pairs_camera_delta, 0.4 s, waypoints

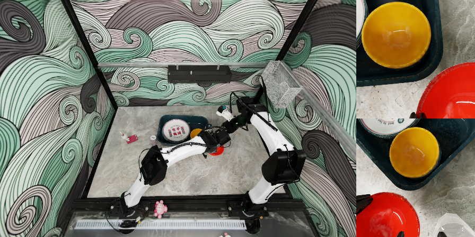R 253 62 828, -45 39 80, 72 -37 59, 30. L 159 154 845, 6 13 99, 99 10 -8, 5. Camera 884, 0 -65 -76

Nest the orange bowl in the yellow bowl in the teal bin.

R: position x=+21 y=+17 z=-7 rotation rx=+1.1 ry=+5.4 rz=+1.8 grip=+1 | L: position x=+6 y=-22 z=-3 rotation rx=+1.4 ry=+6.5 rz=+1.1 grip=-5
